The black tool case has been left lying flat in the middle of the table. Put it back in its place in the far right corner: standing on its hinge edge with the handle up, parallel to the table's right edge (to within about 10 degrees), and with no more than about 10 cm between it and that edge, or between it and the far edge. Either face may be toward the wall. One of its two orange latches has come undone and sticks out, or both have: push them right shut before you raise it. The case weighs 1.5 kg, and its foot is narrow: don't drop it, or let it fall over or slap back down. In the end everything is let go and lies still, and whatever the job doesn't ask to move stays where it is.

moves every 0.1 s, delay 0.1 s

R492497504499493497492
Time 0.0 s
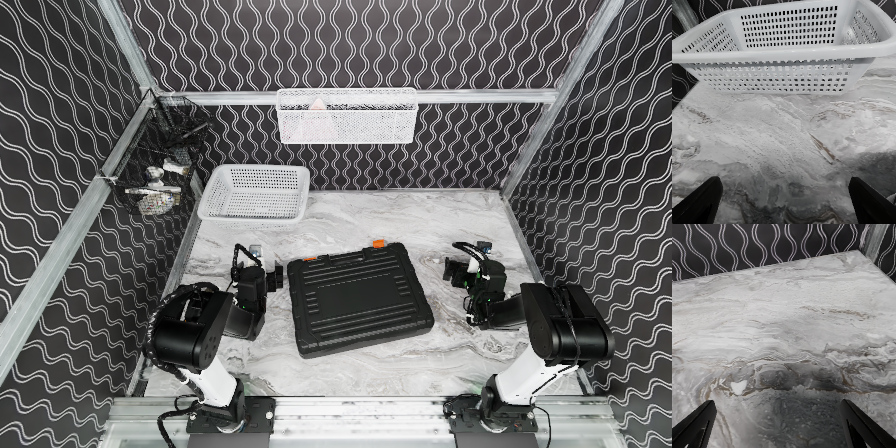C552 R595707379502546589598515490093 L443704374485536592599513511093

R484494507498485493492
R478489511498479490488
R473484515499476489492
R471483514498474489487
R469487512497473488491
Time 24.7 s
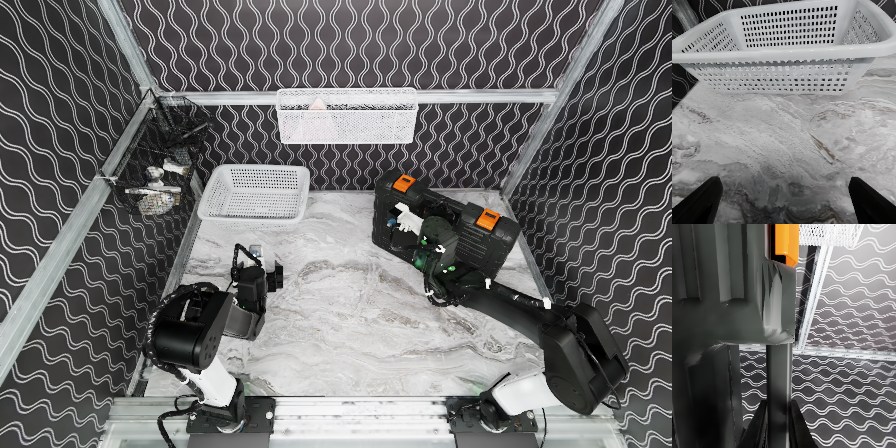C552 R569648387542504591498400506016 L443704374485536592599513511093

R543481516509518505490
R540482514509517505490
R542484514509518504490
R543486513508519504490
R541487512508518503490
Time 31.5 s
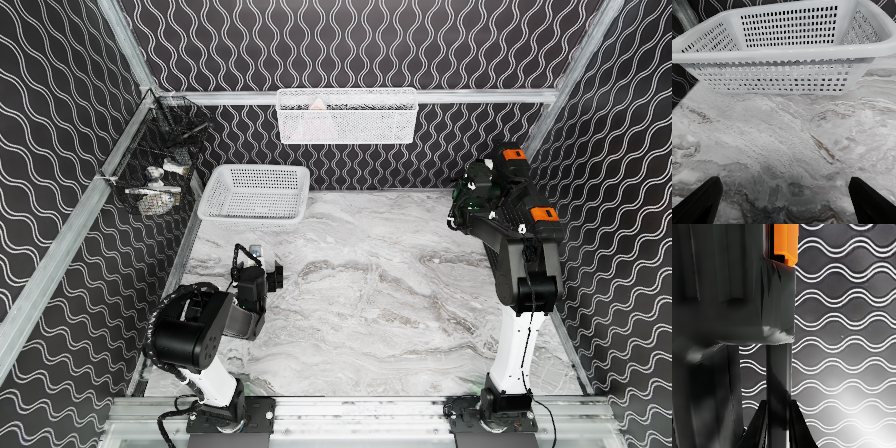C552 R629654409596499526500400497016 L443704374485536592599513511092

R501518503495500501490
R501519504494500501490
R501520504492500501490
R501521505491500501490
R501520505491500501490
R501520504492500501490
R501519503492501500490
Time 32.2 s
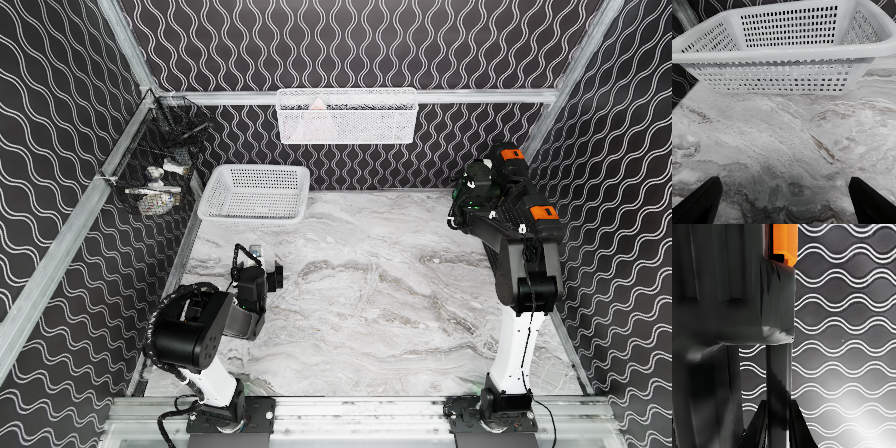C552 R628654410596500528501400498016 L443704374485536592599513511092

R501519502492501500490
R501519502493501500490
R501519502493501500490
R502519502493501500490
R501519502493501500490
R501510501496500500490
R501501501500500500490
R501502501500500500522
R501502500500500500522
R501502500498501500518
R500505500489501498500
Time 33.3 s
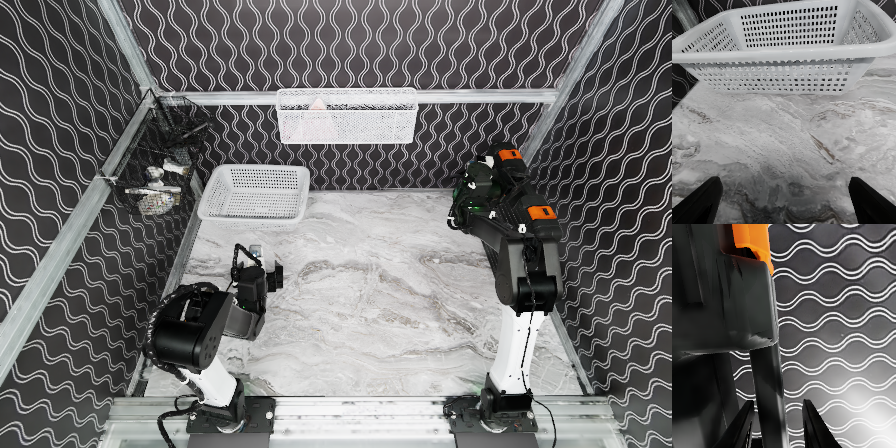C552 R629653410596499528503401485037 L443704374485536592599513511092

R499507500485501498500
R499508501483500497500
R491508499483500497500
R484508497484500497500
R475506494486498498500
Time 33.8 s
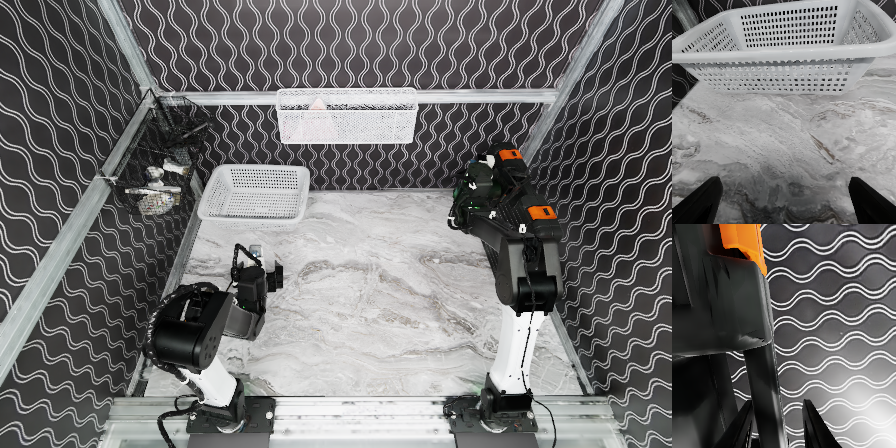C552 R629653410596499528502401487037 L443704374485536592599513511092

R468505491488495498500
R464501489489491498500
R467492486491489498500
R473486486494489498500
R483485490495492498500
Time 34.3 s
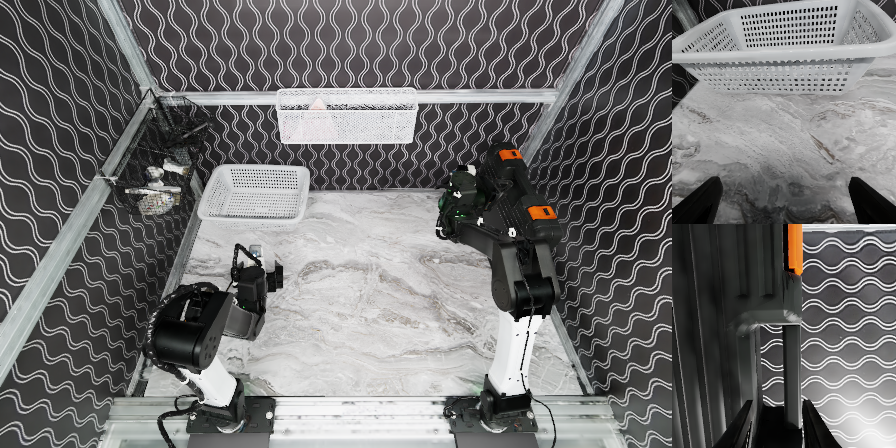C552 R617657407594500535502400495037 L443704374485536592599513511092

R485487493495492498500
R485490495495492498500
R484491494495492498500
R483489494495492498500
R485488494496492498500
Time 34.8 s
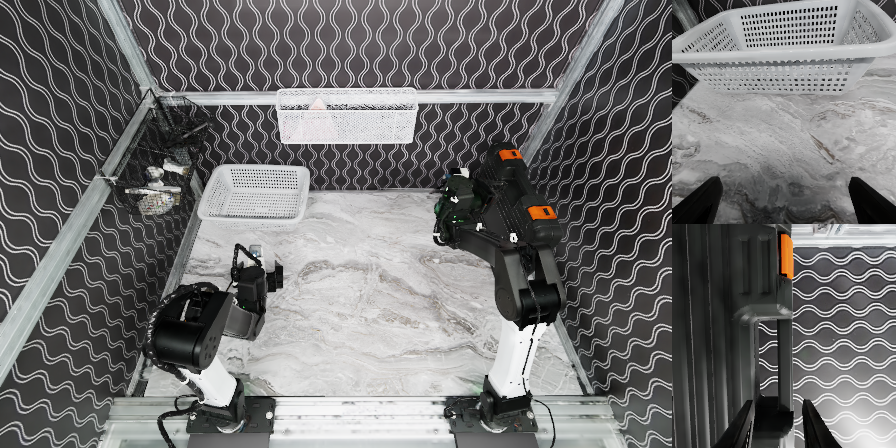C552 R612656405590501543502400497037 L443704374485536592599513511092

R487489494496493498500
R487490494495493498500
R488490495495493498500
R490491495495494498500
R493491496496496498500
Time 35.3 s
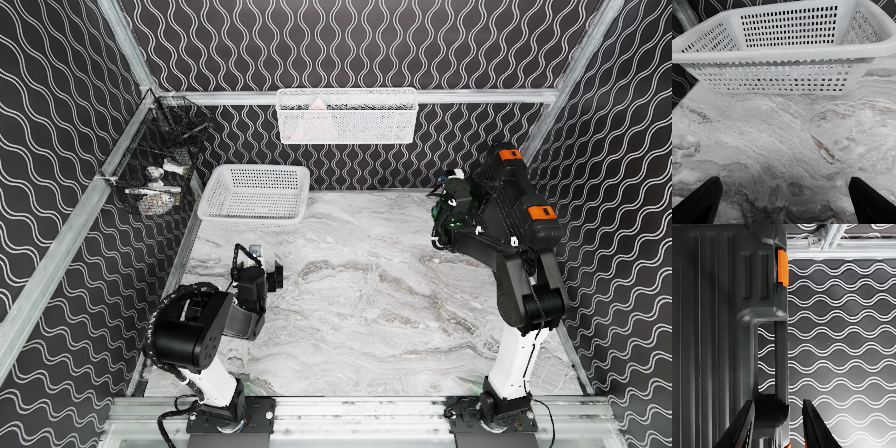C552 R608654404588501548502400497037 L443704374485536592599513511092

R495493496496497498500
R495494496495497498500
R495494496495497498500
R495494496495497498500
R496494497496498498500
R498496498497499499500
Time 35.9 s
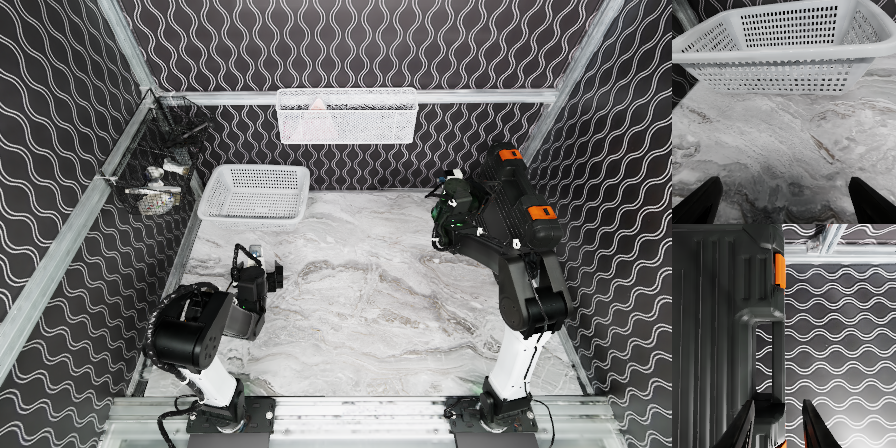C552 R607653403587501550502400498037 L443704374485536592599513511092

R499499499497500499500
hold
hold
hold
hold
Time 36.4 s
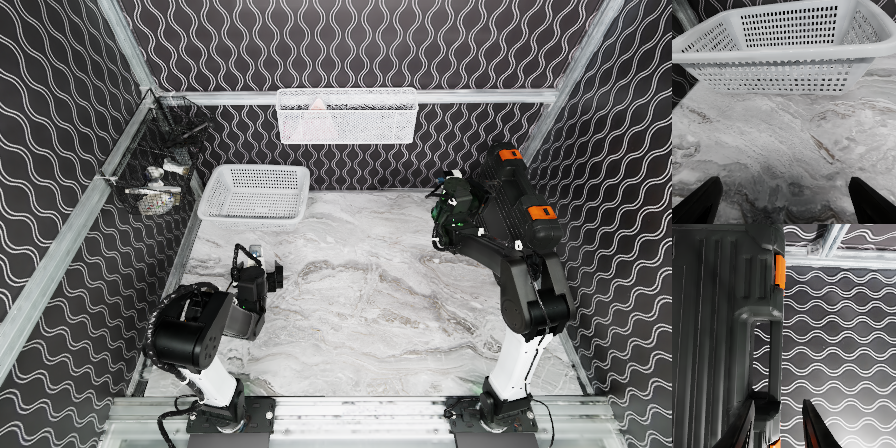C552 R607653403586501550501400501037 L443704374485536592599513511092

hold
hold
hold
hold
hold
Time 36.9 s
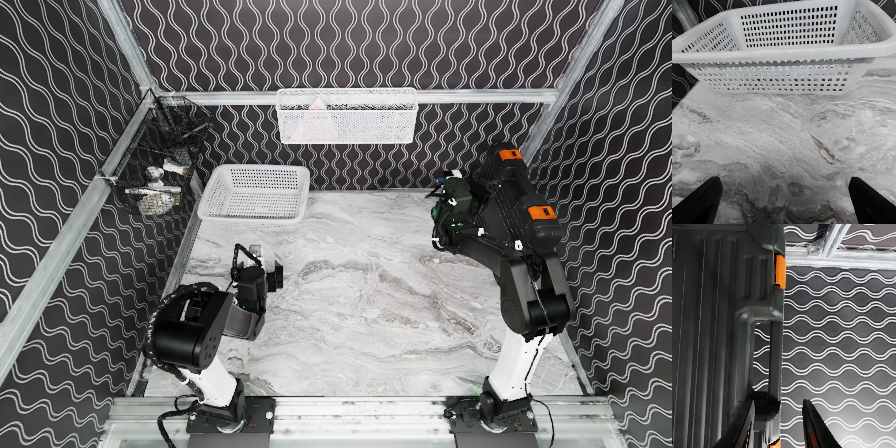C552 R607653403586501550501400501037 L443704374485536592599513511092

hold
hold
hold
hold
hold
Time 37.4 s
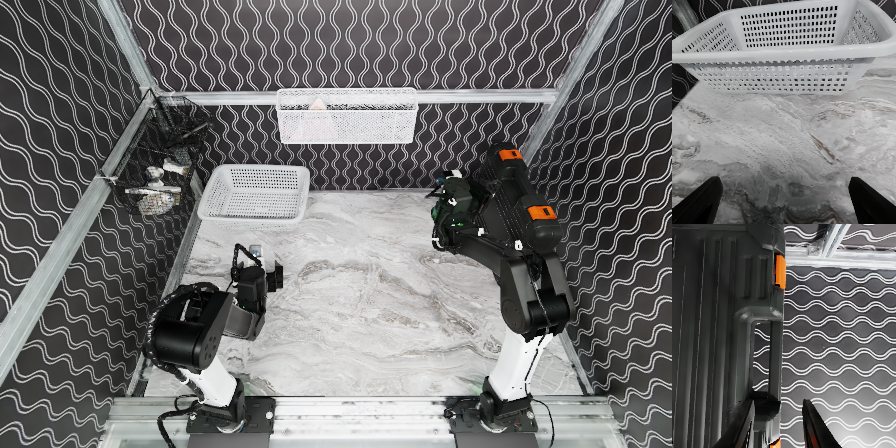C552 R607653403586501550501400501037 L443704374485536592599513511092

hold
hold
hold
hold
hold
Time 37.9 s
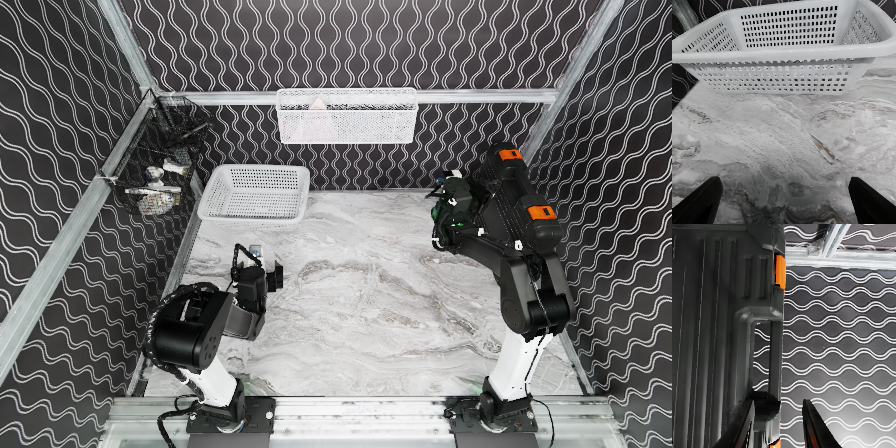C552 R607653403586501550501400501037 L443704374485536592599513511092

done
